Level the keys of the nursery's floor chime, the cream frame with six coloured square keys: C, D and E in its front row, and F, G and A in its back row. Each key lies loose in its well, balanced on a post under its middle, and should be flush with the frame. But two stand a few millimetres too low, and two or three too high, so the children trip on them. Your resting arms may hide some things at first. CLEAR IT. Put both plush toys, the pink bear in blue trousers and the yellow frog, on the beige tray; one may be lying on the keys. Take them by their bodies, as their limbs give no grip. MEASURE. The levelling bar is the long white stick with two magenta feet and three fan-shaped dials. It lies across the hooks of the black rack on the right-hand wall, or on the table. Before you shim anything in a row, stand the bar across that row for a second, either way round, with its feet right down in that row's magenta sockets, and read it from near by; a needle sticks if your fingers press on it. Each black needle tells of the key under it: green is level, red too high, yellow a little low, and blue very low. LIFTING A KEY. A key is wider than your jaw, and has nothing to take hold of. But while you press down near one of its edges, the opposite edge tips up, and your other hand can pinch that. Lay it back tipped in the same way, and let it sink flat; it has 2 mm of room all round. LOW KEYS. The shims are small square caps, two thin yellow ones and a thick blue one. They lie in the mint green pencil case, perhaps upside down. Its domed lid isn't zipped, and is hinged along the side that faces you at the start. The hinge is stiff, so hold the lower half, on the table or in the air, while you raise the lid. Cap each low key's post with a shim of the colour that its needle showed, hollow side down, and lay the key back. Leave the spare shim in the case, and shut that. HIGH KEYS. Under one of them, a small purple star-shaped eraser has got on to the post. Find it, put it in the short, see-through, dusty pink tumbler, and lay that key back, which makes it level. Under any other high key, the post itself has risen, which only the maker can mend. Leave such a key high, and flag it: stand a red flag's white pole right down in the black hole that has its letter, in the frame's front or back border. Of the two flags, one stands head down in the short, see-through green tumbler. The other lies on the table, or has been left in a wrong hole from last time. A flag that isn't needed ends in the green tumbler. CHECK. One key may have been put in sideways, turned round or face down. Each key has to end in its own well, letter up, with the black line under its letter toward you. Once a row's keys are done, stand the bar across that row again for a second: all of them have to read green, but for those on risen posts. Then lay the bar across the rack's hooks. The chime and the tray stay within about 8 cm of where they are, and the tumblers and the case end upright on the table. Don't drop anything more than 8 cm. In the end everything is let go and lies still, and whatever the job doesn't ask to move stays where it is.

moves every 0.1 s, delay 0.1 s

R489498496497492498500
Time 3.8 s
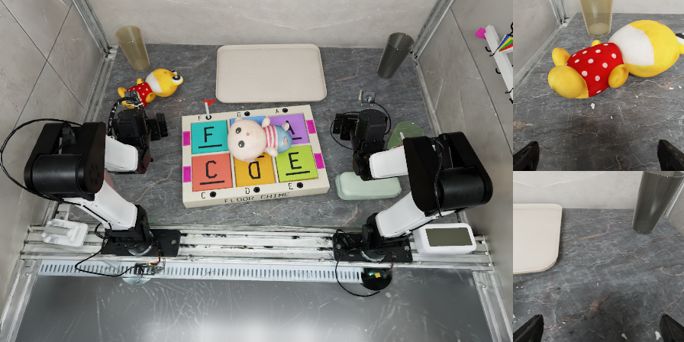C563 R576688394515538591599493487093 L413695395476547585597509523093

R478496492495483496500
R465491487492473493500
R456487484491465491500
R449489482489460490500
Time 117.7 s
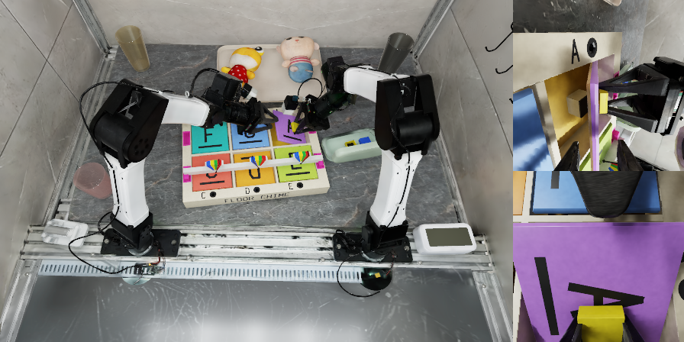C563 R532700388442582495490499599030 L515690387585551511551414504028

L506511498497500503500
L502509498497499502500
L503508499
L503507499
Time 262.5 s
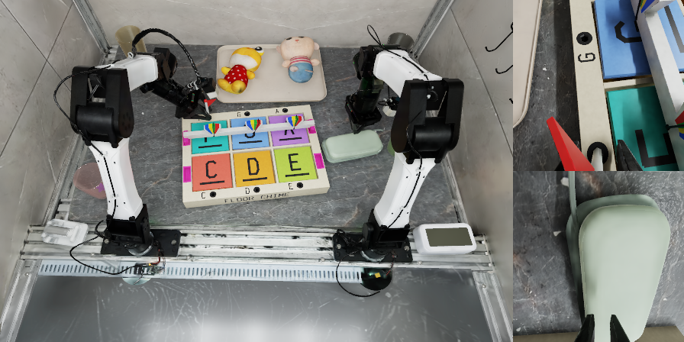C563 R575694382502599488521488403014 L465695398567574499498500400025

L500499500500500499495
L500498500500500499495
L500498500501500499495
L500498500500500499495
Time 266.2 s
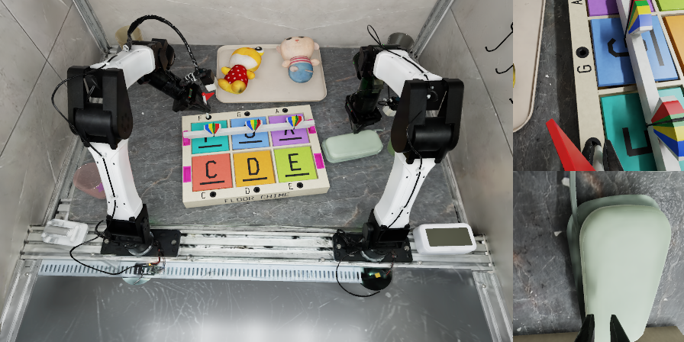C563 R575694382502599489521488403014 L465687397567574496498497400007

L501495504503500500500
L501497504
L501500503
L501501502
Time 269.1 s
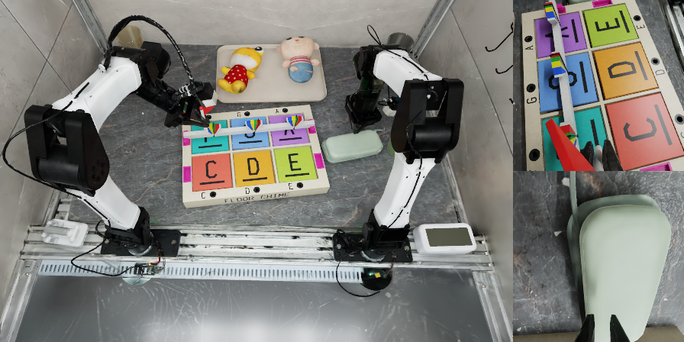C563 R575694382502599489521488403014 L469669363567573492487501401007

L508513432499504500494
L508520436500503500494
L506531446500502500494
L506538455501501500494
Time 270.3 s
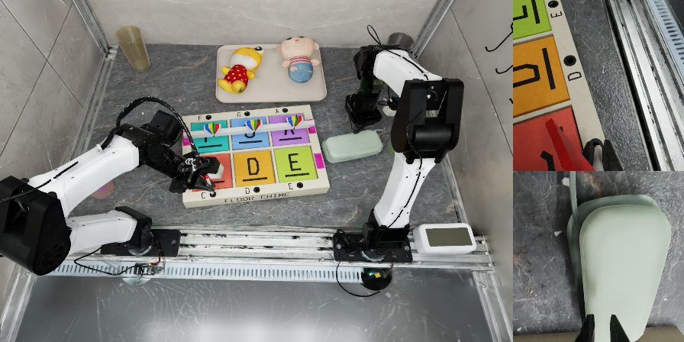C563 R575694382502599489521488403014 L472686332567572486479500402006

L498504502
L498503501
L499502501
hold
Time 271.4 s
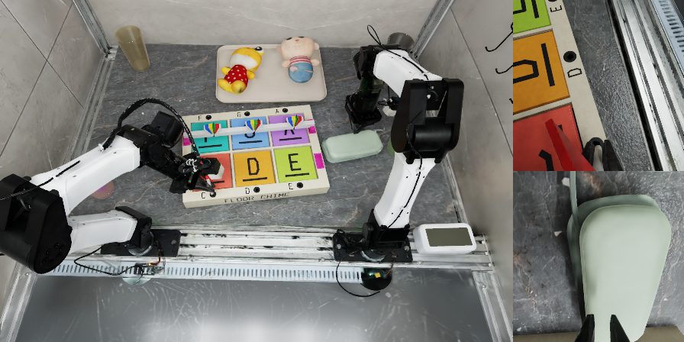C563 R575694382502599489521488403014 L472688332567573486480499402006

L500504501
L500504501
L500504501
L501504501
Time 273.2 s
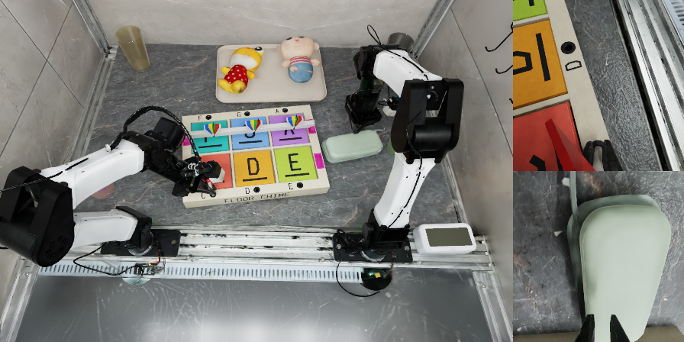C563 R575694382502599489521489403014 L472693333567573486480500402006

L499502499
L499501498
L499501498
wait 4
R494493500501491501520 L499500499500500500518
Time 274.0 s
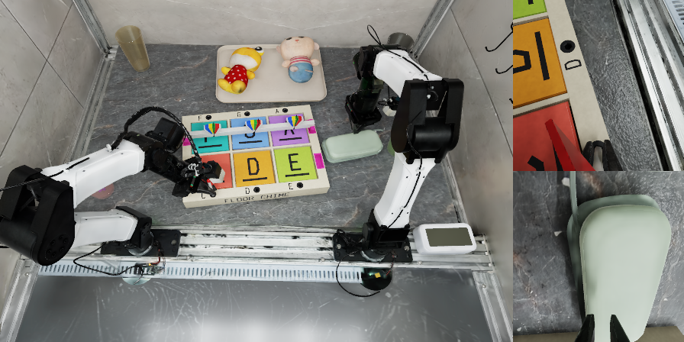C563 R575694382502599489521489403014 L472694333567573486480500402006

R487486501502481501520 L499500499500500500518
R479477501504469502511 L497500501500500500515
R473470500505461503500 L494500503
R472467499505456503500 L487491505
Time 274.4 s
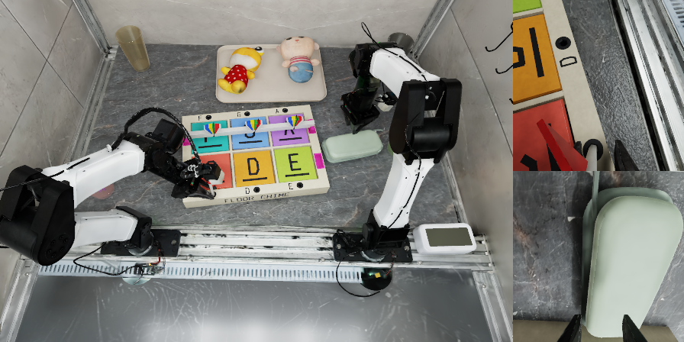C563 R571692383502600491538491408033 L471694332566573485480498402024

R473469499505455503500 L480483505
R473475498504454503500 L487462503503505500500
R472479497504453503500 L497442500506508501500
R471482498504453504500 L505429496507511502500
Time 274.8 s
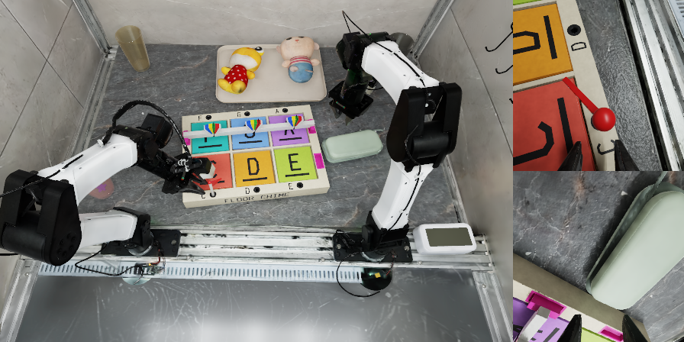C563 R561683384502600498577497437033 L466687335566575488481501402024

R470482499505452504500 L505428491506510504500
R470483500506452505500 L504432487504510506500
R469483501506452505500 L504435485504510508500
R468484501507452505500 L508437484509514511500
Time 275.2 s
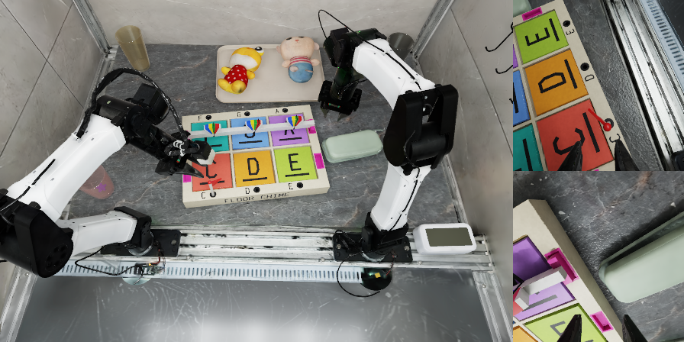C563 R552679384498600501597502477033 L469663334562578490469512406024

R467485502507452506500 L512441485514516514500
R467488502507452506500 L519467485520517514500
R467489503507452506500 L523491488525516513500
R466491503507452506500 L522526492525511509500
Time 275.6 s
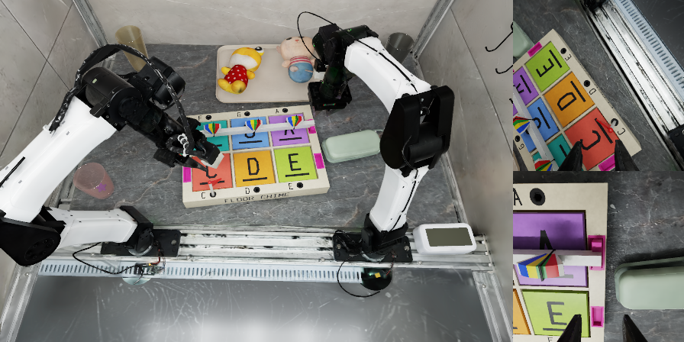C563 R544676384493600504597506523033 L476649326550586491444524421024

R465494502507451506500 L525543501526507502500
R465498503506451505500 L522554508523502497500
R465503503505451505500 L526551512520500492500
R464507504505451505500 L529547515517499489500
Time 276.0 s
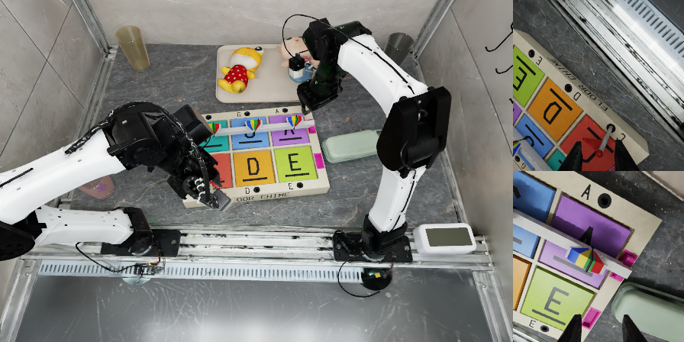C563 R536673384487599506580507559033 L477667321542591499433531432024

R464511502504451505500 L530546514515499488500
R464513502504451505500 L530536512513499487500
R463514502505451505500 L529527511512499487500
R464519502505451505500 L528506512510498486500
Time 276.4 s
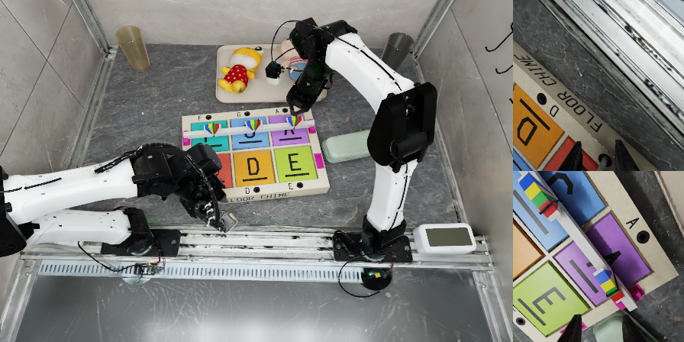C563 R528674385482598503545505589033 L479688321542590506431537437024

R463522501505451506500 L525493512508498487500
R466528501504459506500 L522486511506498489500
R469532501503467505500 L517487508504498492500
R478525501501478505500 L513489506503498494500
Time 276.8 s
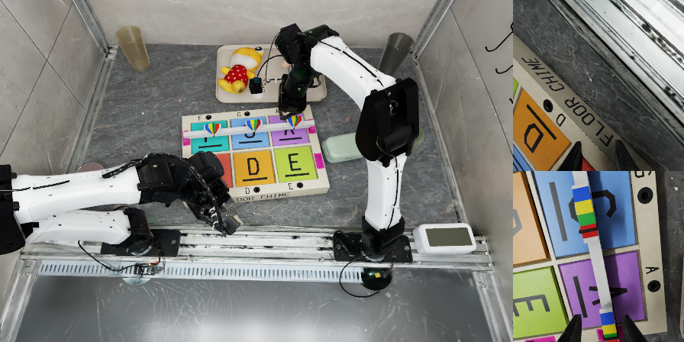C563 R518681386479598499500501600033 L483690322548587512434545439024

R485518500500487504500 L512490504502499494500
R491514499498493503500 L510491504502499495500
R493512498498496502500 L508493503501499496500
R494512497497497502500 L505495502
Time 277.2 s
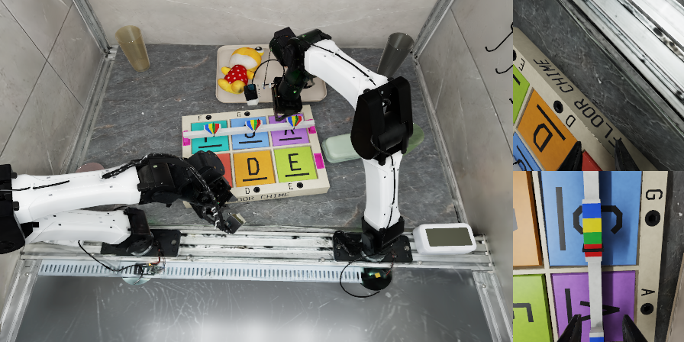C563 R516682387477597500491498600033 L485689323551585514437548439024

R494512496496498502500 L503496501
R495512496496498501500 L502497501
R497510496497499501500 L501498500
R498505497 L501498500
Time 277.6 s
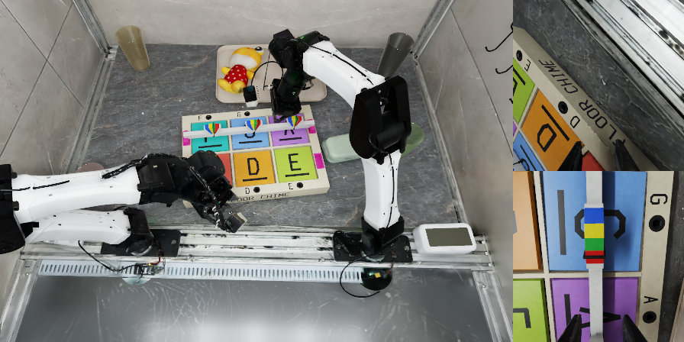C563 R515685386476597497489501599033 L486688323552584514438549439024

R499500498
R499497500
R499497501
R500497501
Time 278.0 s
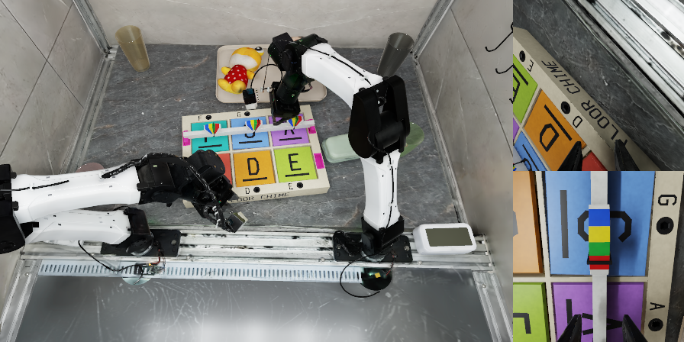C563 R515686386475597496489502599033 L486688323553584514438549439024

R500497500
R500497500
R500497500
R500497501
R501497501
R500497501
R498507500
R495517500
R494524499
R493526499
R493525501
R494526502
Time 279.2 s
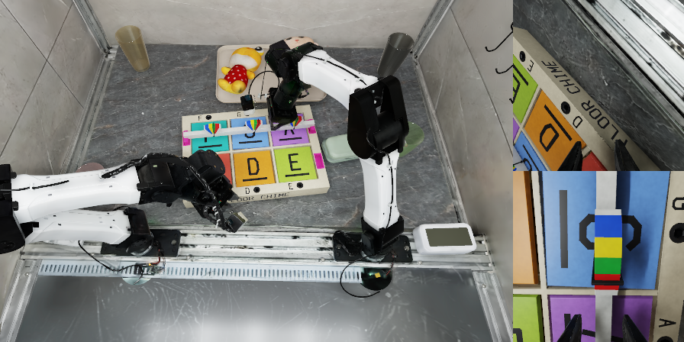C563 R513692385475597496487500599033 L486688323553584514438549439024

R496522502
R498518501
R500514501498502498500
R502513499498502498500
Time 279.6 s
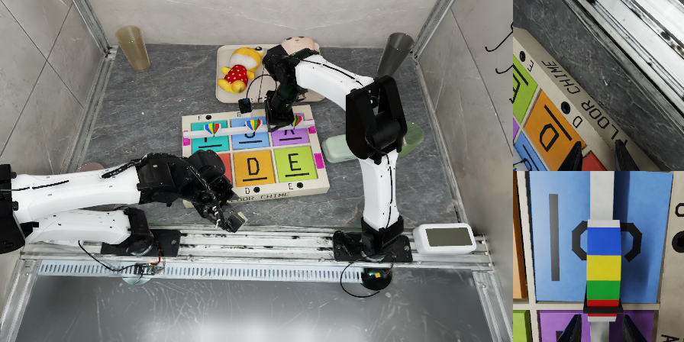C563 R511694385474596498487499599033 L486688323553584514438549439024

R502513499497502498500
R502512499497502498500
R502511498498501498500
R502507499
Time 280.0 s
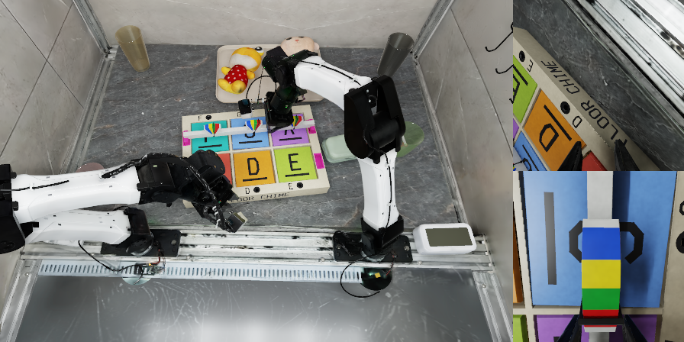C563 R511696385475597497488500599033 L486688323553584514438549439024

R502502500
hold
hold
R501500501500500499467
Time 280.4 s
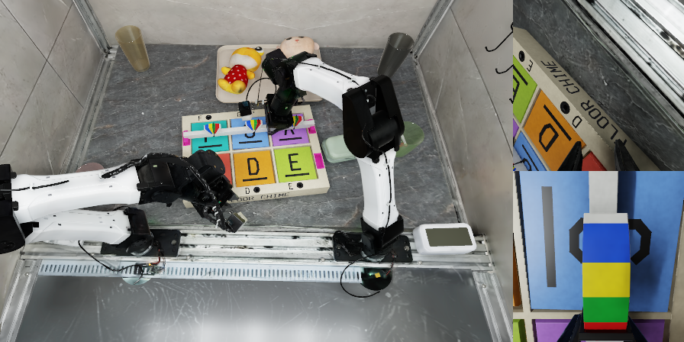C563 R511697385475597496488501599033 L486688323553584514438549439024

R501499500500500499467
R501499500500500499487
R500499501500500500487
R500499501500500500487
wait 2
R501487500
R501476499
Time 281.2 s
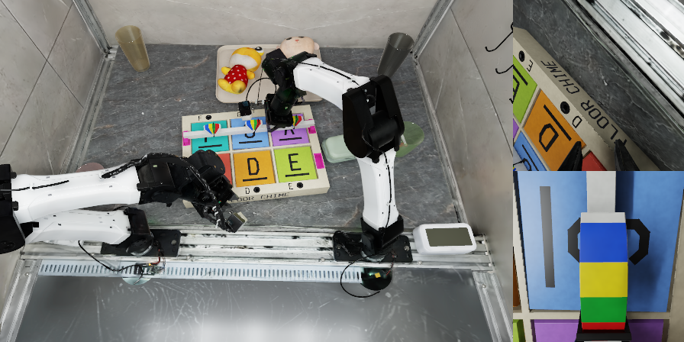C563 R511697385475597496489501599014 L486688323553584514438549439024

R503474482
R505476464
R507480445
R509480433
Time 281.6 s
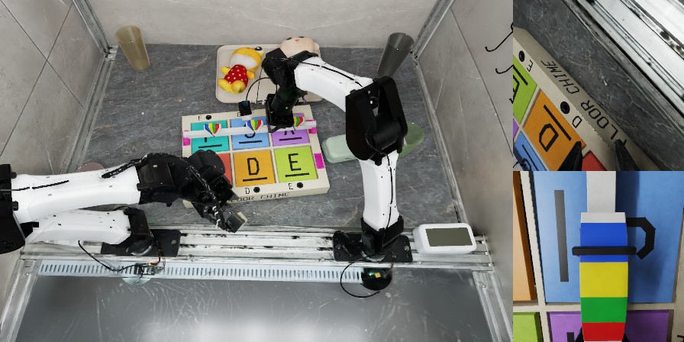C563 R513694378477597496491502600014 L486688323553584514438549439024

R506484432502497502490
R504486442503500504490
R502496464504502505490
R499504482505502505490
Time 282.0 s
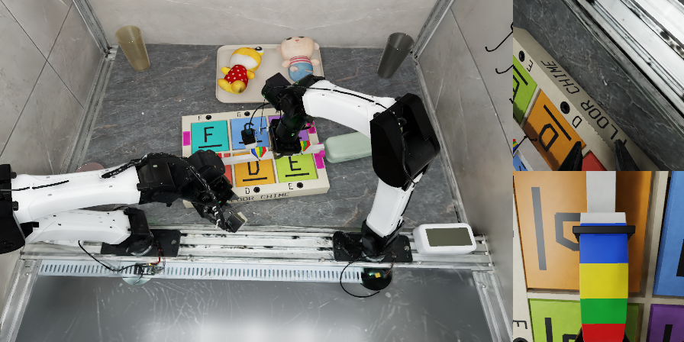C563 R516693355480598492486506599014 L486688323553584514438549439024

R496503497505502505490
R496500501504502504490
R498496502503501503490
R500496501503501502490
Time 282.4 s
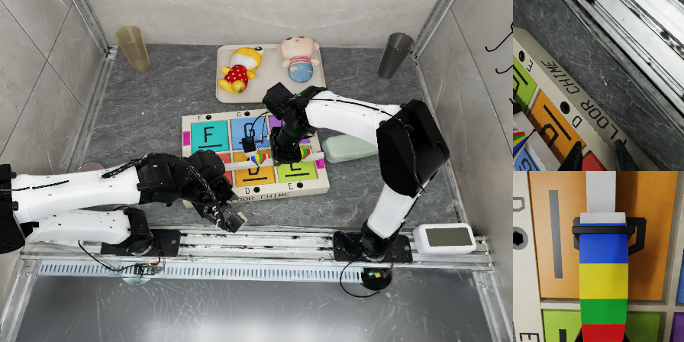C563 R515695355477597494488503599014 L486688323553584514438549439024

R500496500503501502490
R500496500503501502490
R499494499502500503490
R499493500
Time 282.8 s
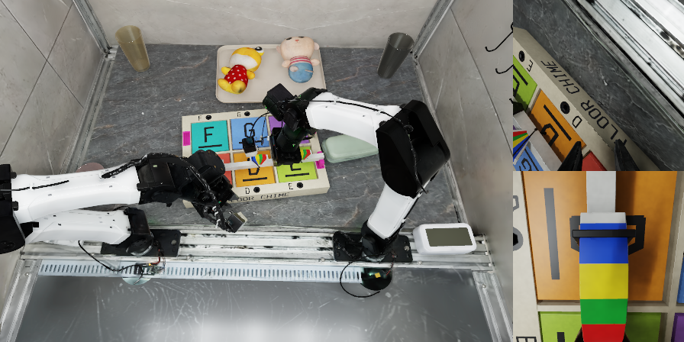C563 R515695355477597495489502599014 L486688323553584514438549439024

R499494500
R498496500
R499498500
hold
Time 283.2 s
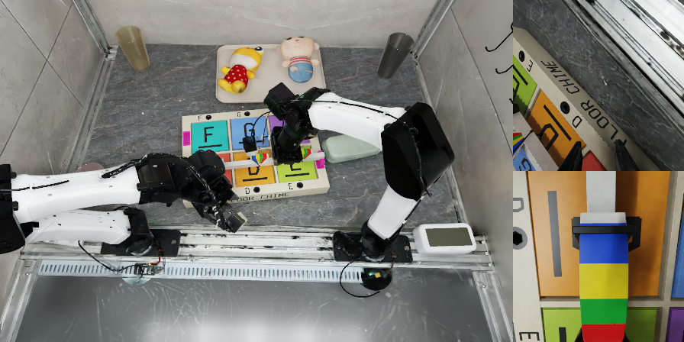C563 R515694355476597497489501599014 L486688323553584514438549439024

hold
R498501500
R498503500500501500490
R498504500
R498505500
R498506500
R498506501
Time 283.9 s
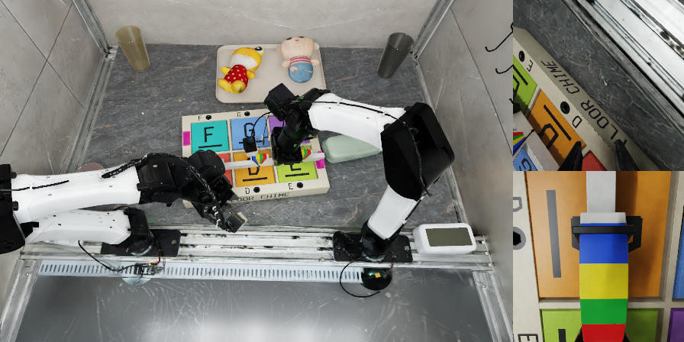C563 R515695355476597497489500599014 L486688323553584514438549439024

R498506501
R498507501
R499508500
R499509500
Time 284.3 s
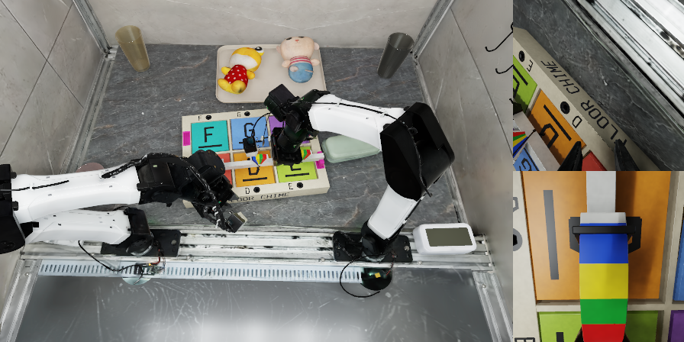C563 R515696355475597498489500599014 L486688323553584514438549439024

R499508500
R499507500
R499506500
R499506500
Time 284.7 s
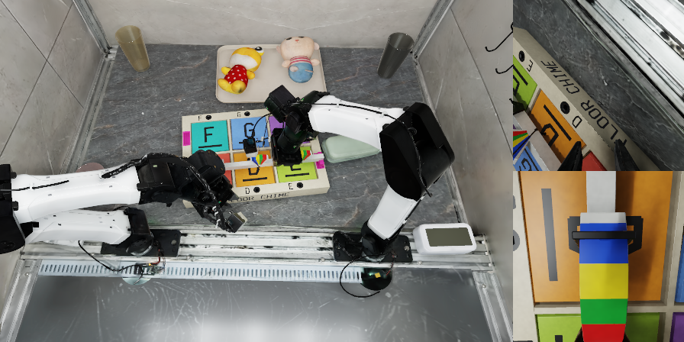C563 R515696355475597498489499599014 L486688323553584514438549439024

R499506500
R499506500
R499506500
R500506499
R500506499
R500504499
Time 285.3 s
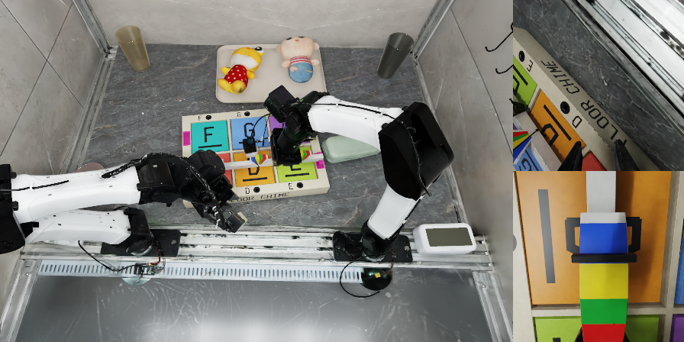C563 R515697355475597498489500599014 L486688323553584514438549439024

R500503499
hold
hold
hold
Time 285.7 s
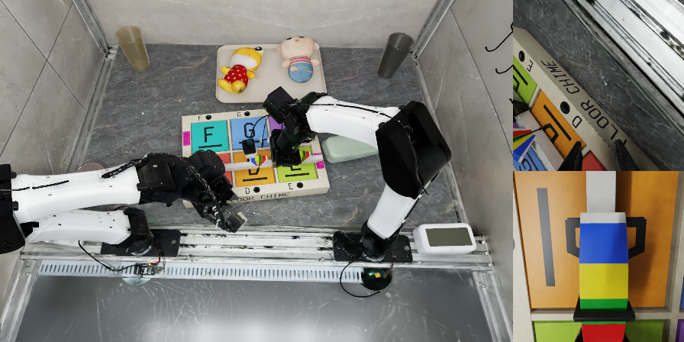C563 R515697355476597497489500599014 L486688323553584514438549439024

R501500500500500500514
R501500500500500500514
R501500500500500500512
hold
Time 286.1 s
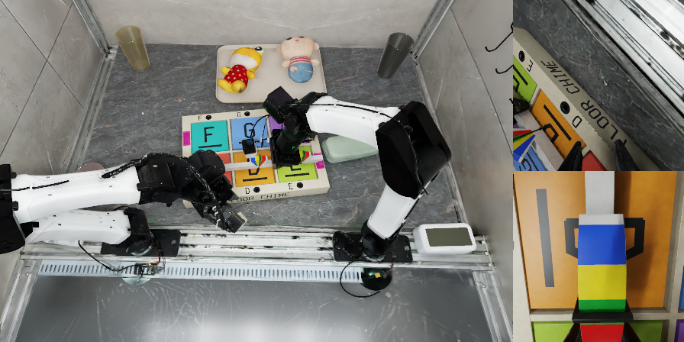C563 R514697355476597497489500599026 L486688323553584514438549439024

hold
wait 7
R501499499500499500473
R500499499500499500473
R500499499500500500487
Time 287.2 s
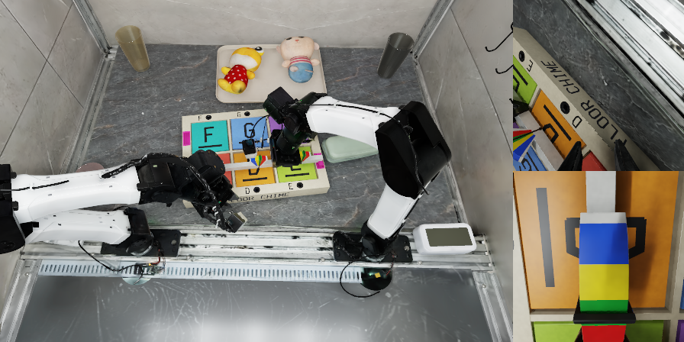C563 R515698355476597497489500599014 L486688323553584514438549439024

R500499500500500500487
R500499500500500500487
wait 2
R502486501
R503472501501501500490
R522461502504508497490
R539454503508515495490
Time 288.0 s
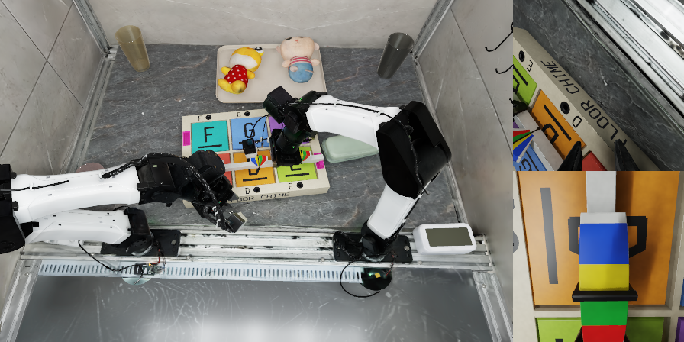C563 R516695354477597496489501599014 L486688323553584514438549439024

R557452506511523492490
R566458509513527491490
R570467507511529488490
R571471506511529487490
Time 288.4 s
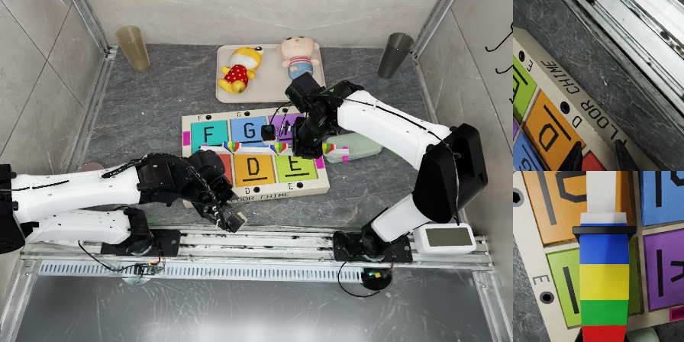C563 R531681355483598511509491599014 L486688323553584514438549439024

R570470507512529487490
R570469507513529487490
R570468507513529488490
R570467507513529488490
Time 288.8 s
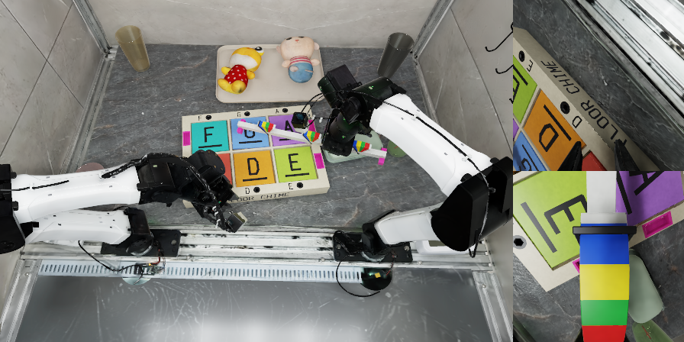C563 R554671356502597524537477590014 L486688323553584514438549439024

R570464508514528488490
R569460510515528487490
R568456511517528488490
R568455511518527487490
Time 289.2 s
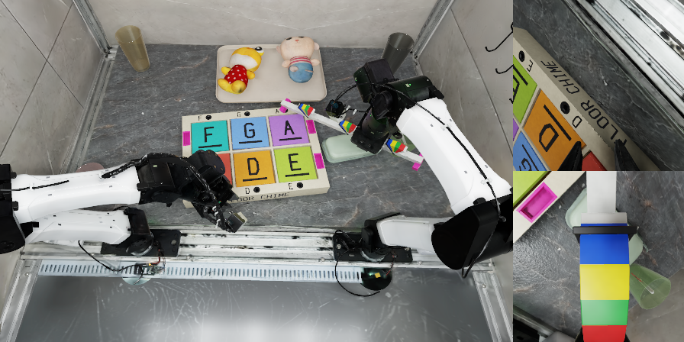C563 R573665356519594528555466576014 L486688323553584514438549439024

R569455510518527487490
R569453510517527487490
R569452511518526486490
R569451511517526485490
